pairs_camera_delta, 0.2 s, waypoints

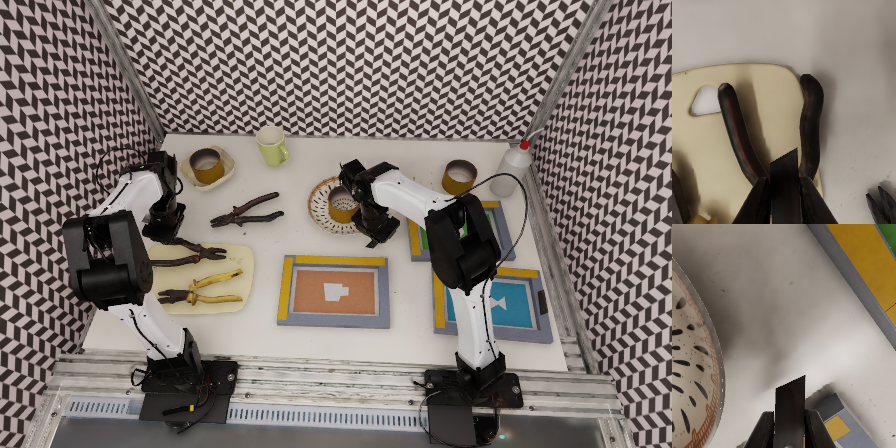R 105 33 1018, 14 47 87, 76 52 -40, 17. L -414 32 987, -28 50 82, 14 -82 56, 16. Camera 926, -1 -55 -84

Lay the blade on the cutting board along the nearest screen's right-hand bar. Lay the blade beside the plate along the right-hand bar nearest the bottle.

R: position x=+38 y=-13 z=-44 rotation rx=+1.7 ry=-1.3 rz=+0.3 grip=-3 | L: position x=+64 y=-13 z=-14 rotation rx=+0.7 ry=+6.1 rz=+10.0 grip=-4
